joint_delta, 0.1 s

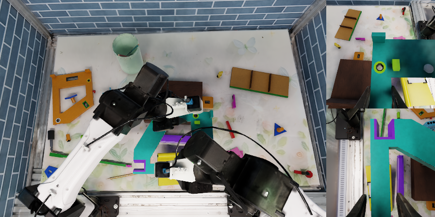R joints 56 82 94 -75 -16 -30, 142 -14 290, 1 53 -85, 100 -1 1, 43. L joints -36 105 108 -64 34 43, 288 -27 275, -1 -69 -73, -100 0 2, 28. Camera 154 18 868, 26 2 -97, -1 -100 -2

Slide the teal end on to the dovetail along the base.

R498508506484499498501 L500496507501505504472
